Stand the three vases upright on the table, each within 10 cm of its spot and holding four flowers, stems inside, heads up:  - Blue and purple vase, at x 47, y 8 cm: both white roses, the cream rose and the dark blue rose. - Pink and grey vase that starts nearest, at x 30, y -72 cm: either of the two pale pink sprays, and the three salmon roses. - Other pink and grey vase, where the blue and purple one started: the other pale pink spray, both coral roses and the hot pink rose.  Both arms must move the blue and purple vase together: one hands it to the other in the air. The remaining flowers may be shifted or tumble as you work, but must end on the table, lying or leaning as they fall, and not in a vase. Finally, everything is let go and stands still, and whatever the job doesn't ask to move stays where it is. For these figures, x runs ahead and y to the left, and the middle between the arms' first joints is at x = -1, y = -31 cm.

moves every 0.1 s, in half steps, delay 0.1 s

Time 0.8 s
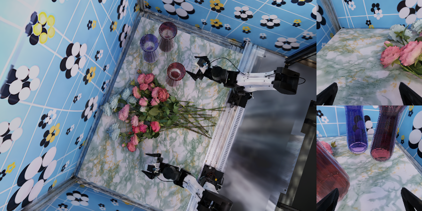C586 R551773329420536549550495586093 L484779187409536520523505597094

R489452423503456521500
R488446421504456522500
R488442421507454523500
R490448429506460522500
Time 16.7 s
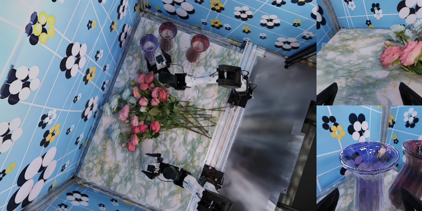C586 R498758340455514588589498546092 L484779187409536520523505597094

R475506532500492496500
R477504527500492496500
R480504527502494495500
R485504523502494495500
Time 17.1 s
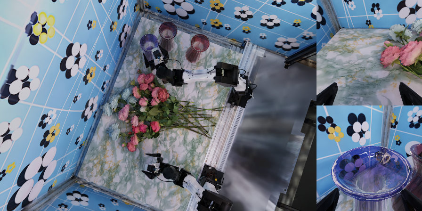C586 R494758346454515588589499546092 L484779187409536520523505597094

R487506520501496493500
R488506517500496496500
R487504520500496496500
R489504519500496496500
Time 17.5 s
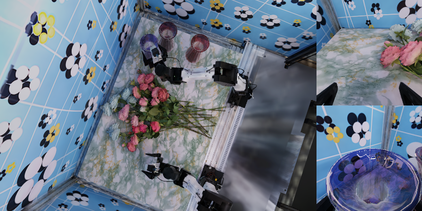C586 R493758349454515588589499546092 L484779187409536520523505597094

R490506520502496495500
R489506519502496495500
R492506515502496495500
R494504512500496496500
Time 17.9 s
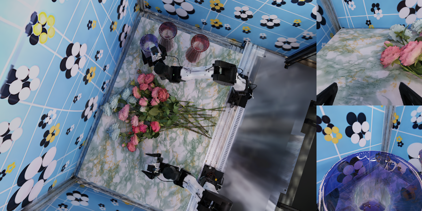C586 R492759351454515588589498546092 L484779187409536520523505597094

R495502509
R495502507
R496502506501496497492
R496502506501496497492
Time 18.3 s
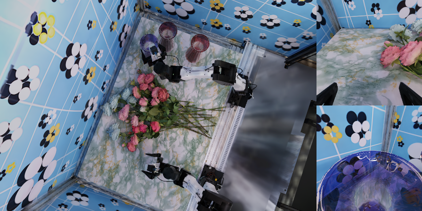C586 R491759351454515588588498547092 L484779187409536520523505597094

R498502505501496497484
R498502505502498499484
R498502501500498500484
R498502496500498500484
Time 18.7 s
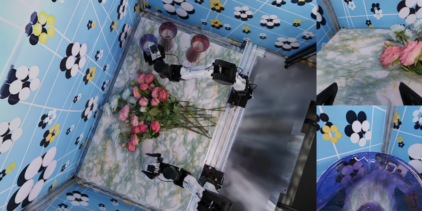C586 R491759353454516587588497547072 L484779187409536520523505597094

R498502496500498500492
R499502498500500500492
R499502498500500500492
hold
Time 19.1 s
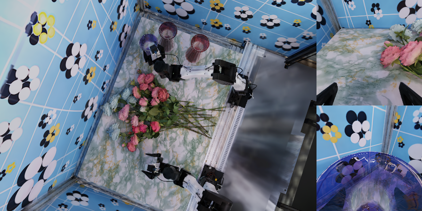C586 R491759353454516587588496547072 L484779187409536520523505597094

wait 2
R499488498 L506484508503508501500
R499474498 L511468519504518505500
R499452498 L522442532508532507500
R500428500 L529424541510542511500
R499398498501494502490 L535422545509550509500
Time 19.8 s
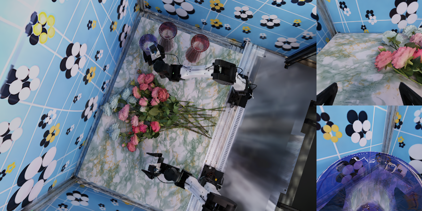C586 R491759353453516587588496548072 L485774189409533526529503596094

R502366499501490506490 L541428551507556505500
R504330498503484510490 L542432555506558504500
R505332497503488516490 L529452546505544502500
R510336502505494524490 L518470533503530501500
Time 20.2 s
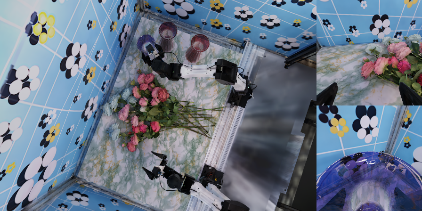C586 R489758351449525583583487555072 L490760195417524550552500585094

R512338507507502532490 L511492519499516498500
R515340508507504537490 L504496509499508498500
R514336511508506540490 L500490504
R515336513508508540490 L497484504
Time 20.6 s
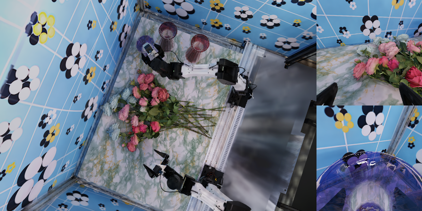C586 R488758350448529580580484558072 L493759198422525557559498581094

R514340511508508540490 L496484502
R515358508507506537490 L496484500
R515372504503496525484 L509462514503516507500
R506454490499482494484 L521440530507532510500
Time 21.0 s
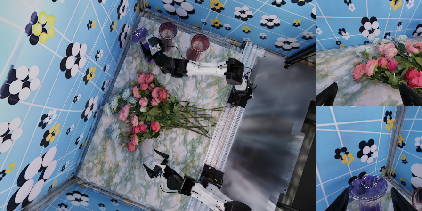C586 R490728352445510583583502555059 L492758198423524559560499580094

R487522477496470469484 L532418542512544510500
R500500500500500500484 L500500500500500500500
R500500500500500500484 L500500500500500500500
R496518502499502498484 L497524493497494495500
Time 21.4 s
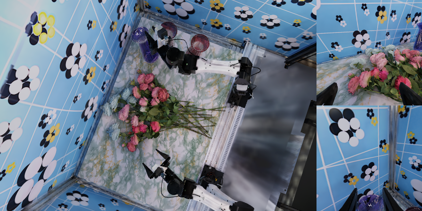C586 R494708352443499582581512557034 L494747201429517568569500572094

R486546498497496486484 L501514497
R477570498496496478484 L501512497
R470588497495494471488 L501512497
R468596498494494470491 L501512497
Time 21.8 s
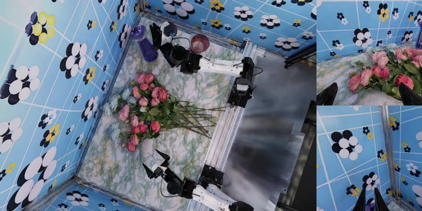C586 R497700352445492583581520556010 L494748201428517567568500573094

R465598497494494470494 L501512497
R468596498494494470500 L499512498
R470592499495494471500 L499512498
R472584498496496473500 L502512499
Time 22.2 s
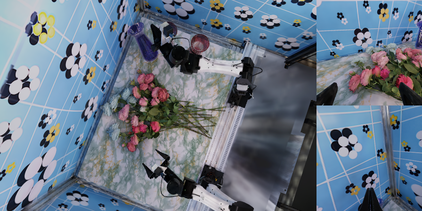C586 R496702353444494583581517556000 L494748201428518567568500573094

R479562497495496480500 L502510499
R490530498497498490500 L502510499
L500506500
R504486498 L500504500
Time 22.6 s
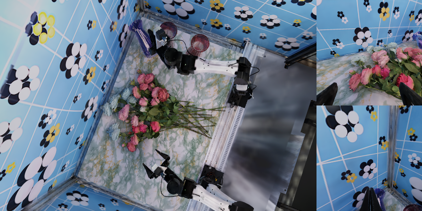C586 R493714352443503582582508557000 L494749200428518567568500573094

R504486498
R504486498
R504486498
R505504496496502497514
R504520494491502491510
R506548490485504478525
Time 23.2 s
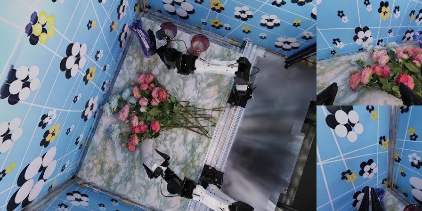C586 R493714352443503582582508557003 L494749200428519567568500574094

R504570485479504470517
R504580480476504465529
R503590479475506461519
R504606480474508455528
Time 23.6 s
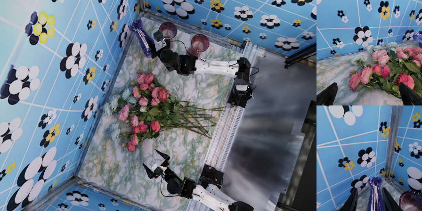C586 R493722350444519581582503556041 L494749200428519567568499574094

R505614482475508454519
R507594488482508462511
R513578489483506466519
R511562490486506471519
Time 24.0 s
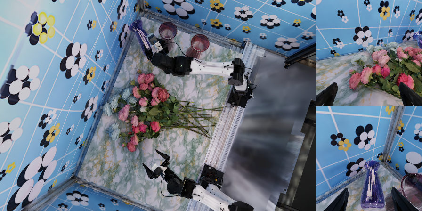C586 R493735348450536579583495555064 L494749200428519567568499574094

R506552490487504477510
R504548489488504479500
R504544489491502482500
R501538488492502484510
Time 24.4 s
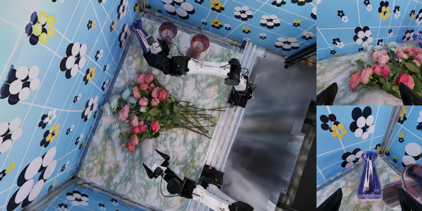C586 R495743347457547577583489554082 L494749200428519567568499574094

R502532490493502486510
R500528491494502487506
R500528491494502487500
R500530491494502487500
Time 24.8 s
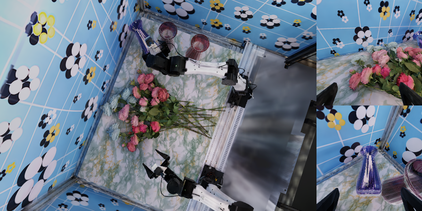C586 R495746346460552575583486554092 L494749200428519567568499574094

R500528491495502489500
R501522493497500490500
R502516495499500494500
R498510496
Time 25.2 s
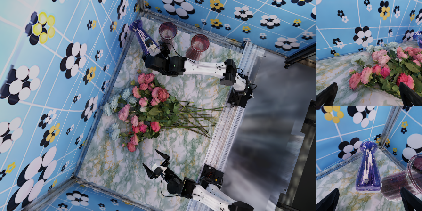C586 R495749345462555574583484554092 L494749200428519567568499574094

R498510496
R498510496
R498510496
R498510496
R499508498
R500504500
R502498504
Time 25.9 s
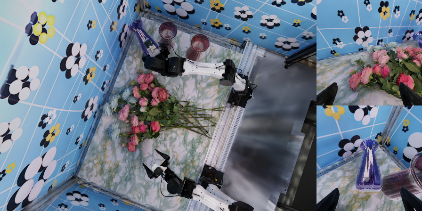C586 R495751344463556574582483555092 L494749200428519567568499574094

R502492504
R502492504
R501492502
R502494504
R502494504
R501496502
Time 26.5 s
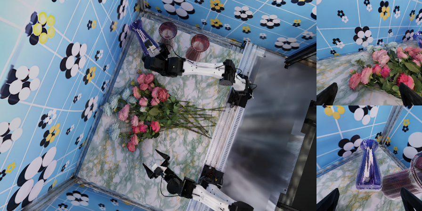C586 R495750344463556574582483554092 L494749200428519567568499574094

hold
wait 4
R499512507497500499500
R495526513496502495500
R491550522490502494500
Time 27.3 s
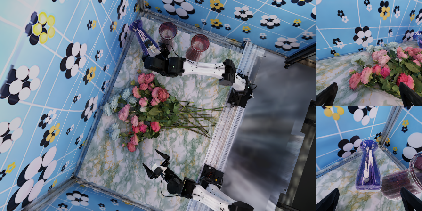C586 R495750344463556574582483554092 L494749200428519567568499574094

R487572528488500490500
R491592536485500487500
R488596535482500486500
R484588530481498489500
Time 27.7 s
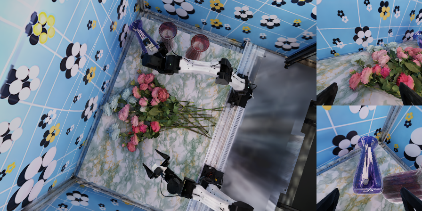C586 R494758349467559573583481553092 L494749200428519567568499574094

R482580527483498493500
R485568525486496494500
R487560524488496494500
R484552526492496497500
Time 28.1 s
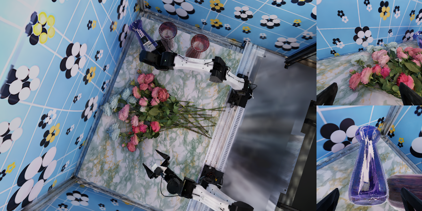C586 R492769354470565570583481553092 L494749200428519567568499574094

R483544524493496499500
R484534517495494498500
R486528516496494500500
R485524514497494499500
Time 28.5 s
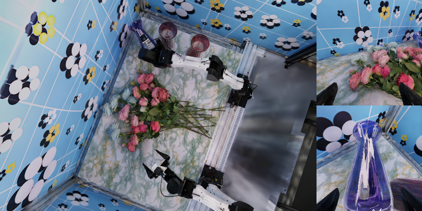C586 R491774358471566569583481552092 L494749200428519567568499574094

R485524514497494499500
R485528514497494499500
R487530515496494497500
R487530515497494499500
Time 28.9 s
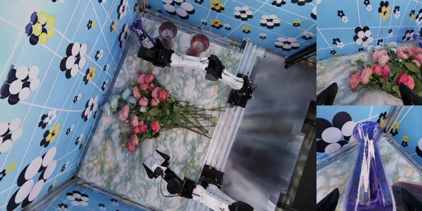C586 R490775359471566569583482552092 L494749200428519567568499574094

R488526512497494499500
R491522509497494499500
R491522504496494497500
R492522502496494497500
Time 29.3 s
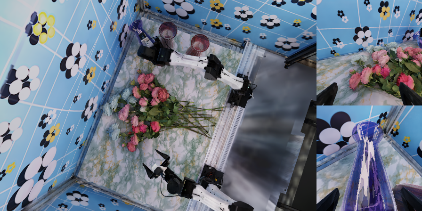C586 R489777361471566569583482552092 L494749200428519567568499574094

R494522501496494497500
R496520502496494497500
R496520502496494497500
R498518501496496497500
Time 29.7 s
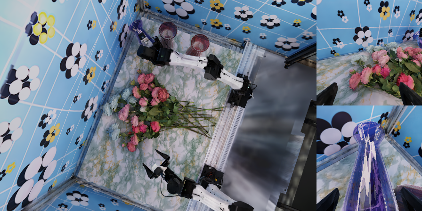C586 R488777361470566569583482553092 L494749200428519567568499574094

R500518500
R502518499
R501514497
R502508499
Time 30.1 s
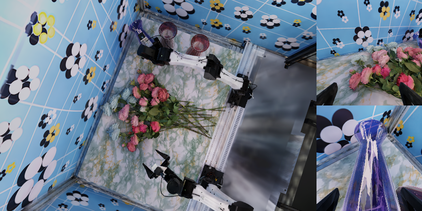C586 R488778362469567568582482555092 L494749200428519567568499574094

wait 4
R500500504
R499504507
R495510513
R494514516
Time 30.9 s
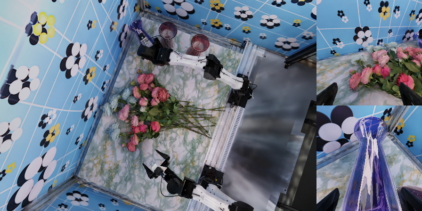C586 R488780362470568567582482555092 L494749200428519567568499574094

R494510514
R489500514
R486490513
R487490515
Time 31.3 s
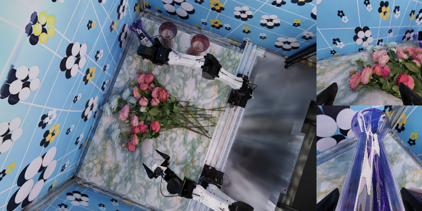C586 R488784364471568567581481555092 L494749200428519567568499574094

R489494514
R488494512
R489492510
R493490508
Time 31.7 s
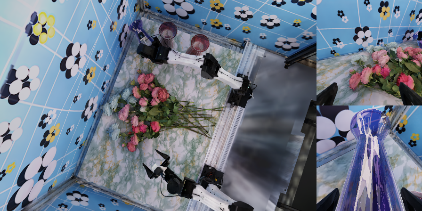C586 R487785365471568567582481555092 L494749200428519567568499574094

R494490505500500504495
R493490503500500504495
R493490503500500504495
R493490503500500504505
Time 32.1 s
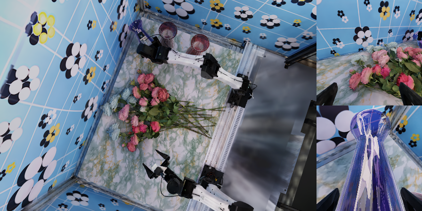C586 R487785366471568567582481555091 L494749200428519567568499574094

R495490503
R496490502
R496490502
R496490502
R496490502
R496490502
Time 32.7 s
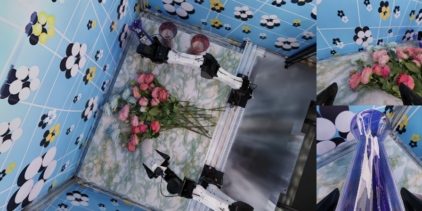C586 R487785366471568567582481555091 L494749200428519567568499574094

R496490502
R496490502
R496492502
R496492502
R496492502
R496492502
R496492502
R496492502
R499492494
R502492486
R506492475501498502500
R510492462
R518494451500494500500
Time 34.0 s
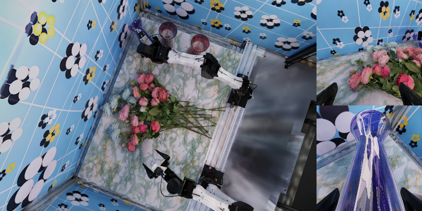C586 R487785366470568567582482555091 L494749200428519567568499574094

R526494439499490498500
R533494422498482496500
R539494415496474497500
R543494410495466498500
